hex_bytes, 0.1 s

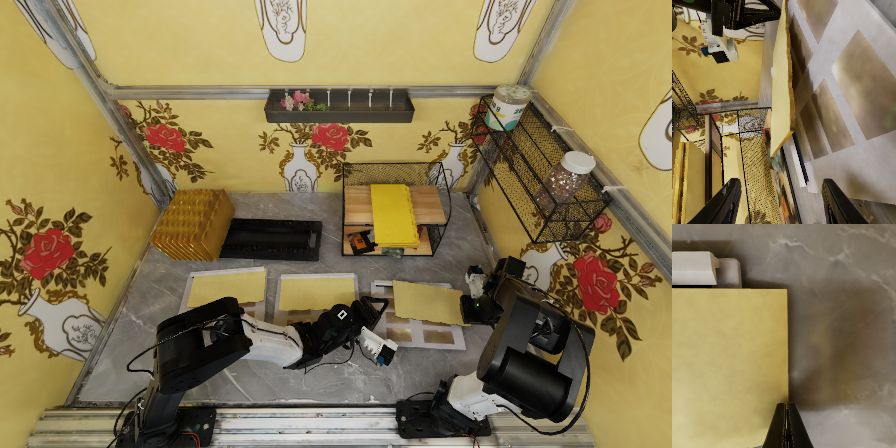R 363 780 317, 2 98 19, 100 -1 -7, 0. L 110 730 314, 78 34 53, -26 94 -22, 56. Camera 799, 0 77 64, 100 1 0

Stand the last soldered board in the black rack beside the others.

7F57FE806800800800FFF7FE8028137F48238685C3
